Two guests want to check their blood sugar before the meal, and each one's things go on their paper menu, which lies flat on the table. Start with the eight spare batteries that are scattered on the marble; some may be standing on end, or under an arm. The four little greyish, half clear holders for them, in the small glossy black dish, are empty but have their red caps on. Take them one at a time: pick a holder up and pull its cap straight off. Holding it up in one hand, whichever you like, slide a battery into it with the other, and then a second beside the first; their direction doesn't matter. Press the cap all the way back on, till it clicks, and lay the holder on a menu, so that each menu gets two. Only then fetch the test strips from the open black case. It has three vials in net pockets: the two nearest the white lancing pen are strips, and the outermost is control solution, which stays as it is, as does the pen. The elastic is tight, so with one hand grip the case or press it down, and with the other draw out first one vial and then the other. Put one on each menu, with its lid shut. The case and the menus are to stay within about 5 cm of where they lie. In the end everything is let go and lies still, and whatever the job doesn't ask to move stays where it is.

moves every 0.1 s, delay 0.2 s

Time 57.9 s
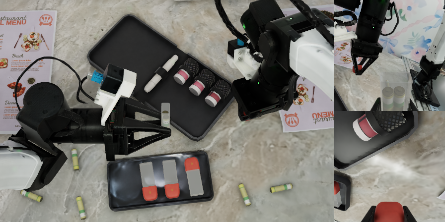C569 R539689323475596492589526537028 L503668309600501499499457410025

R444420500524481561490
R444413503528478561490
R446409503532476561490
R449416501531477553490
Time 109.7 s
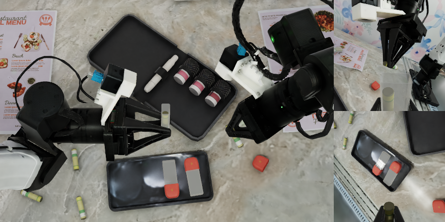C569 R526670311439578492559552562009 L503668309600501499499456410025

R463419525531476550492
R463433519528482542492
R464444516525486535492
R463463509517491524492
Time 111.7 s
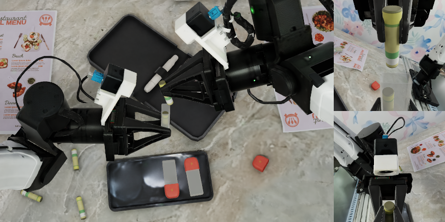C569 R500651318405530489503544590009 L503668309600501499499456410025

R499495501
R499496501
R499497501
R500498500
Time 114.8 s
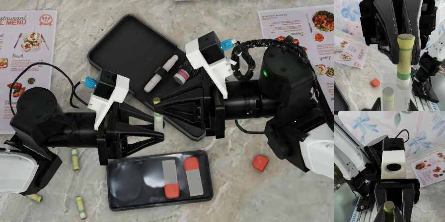C569 R498655313400506497500545590009 L500669307600500498498458409025

R506520490497500502492 L506504510498495501490
R506525490495499500492 L506504509498496501490
R506521494496500500492 L506504508498496501490
R506515497497501500492 L506503507499497500490
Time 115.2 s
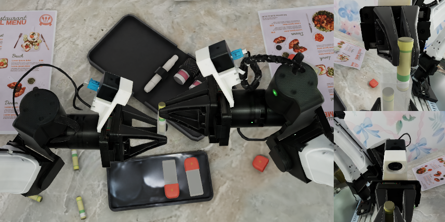C569 R499657311400501499500544590009 L501670306600500497497458409025

R506508501499503500492 L505503506
R505504504501504501492 L505503505498498501490
R505504504501504501492 L504503505498498501490
R504505503501503501492 L504503505497498501490
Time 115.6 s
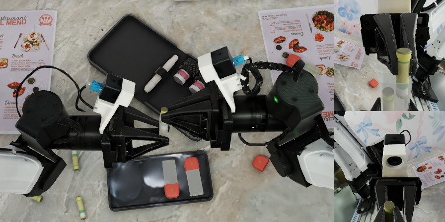C569 R500659310400501499500544590009 L502670306600500497497459409025

R504506502 L504503505497498501490
R504507502 L504503505497498501490
R504508502498503500492 L503504505497498501490
R503508502498503499492 L503504505497498502490
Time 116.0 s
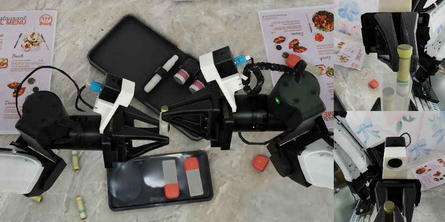C569 R500658311400500500500542591009 L502670306600499497497459409025

R502508502498502499492 L503503506497498501490
R501506502 L502502505
R501505501 L501501503
R500504500
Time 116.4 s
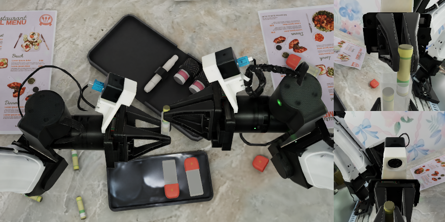C569 R501659311400499502502543590009 L503671307600500498498457410025

R500502499
hold
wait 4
R501500502500501500520 L500499498501501500490
R501498505501503501520 L501498495501502500490
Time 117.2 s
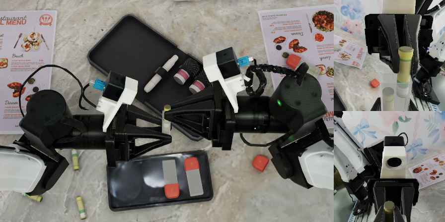C569 R501659312400500503503543590009 L503671307600500498499456410025

R502496509501505501516 L501498493501504500490
R503494514502507501500 L500496489502506499490
R510492514503507501500 L500495490502506499490
R516491512502506501500 L500494491502505499490
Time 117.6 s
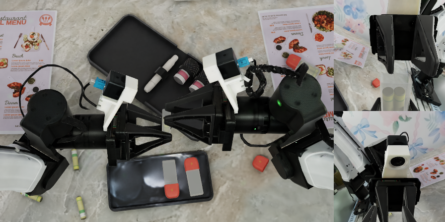C569 R501660311400500503502544590028 L503672308600501500501455411025

R530498509499511496514 L499492495502504499490
R540504503497514492514 L498488499503503499490
R545519496493519480508 L497486502503502499490
R544536494488523469500 L497486502503501499490
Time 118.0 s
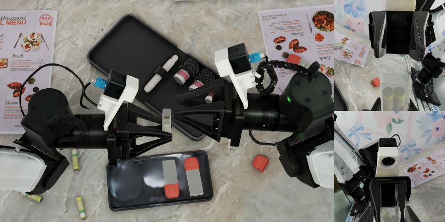C569 R509660314401503512512546588041 L503672308600502500501454411025

R542554492484522457500 L497490500503502499490
R544568491480521448500 L497494497502502499490
R548571491481515439500 L498494495503503499490
R551569485482508434500 L498494495503503499490
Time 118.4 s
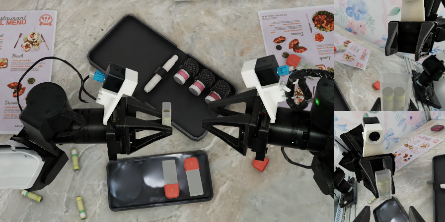C569 R519666312409530528540545580042 L503670310600502501502454411025

R552564480484497433500 L498494494503503499490
R551561476483490434500 L498493494504503498490
R552555476483483437500 L498494495504503498490
R551544478484478440500 L498496495503503499490
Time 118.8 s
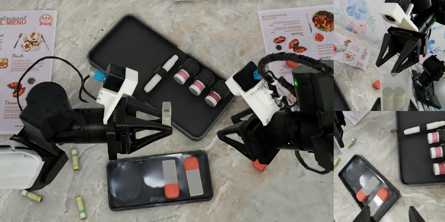C569 R530684310444580522564525573042 L503669310600502501502454411025

R550534482485474445500 L499497496502503499490
R547528484485472449500 L499498497
R540518487488476459500 L500499498
R534509490490480468500
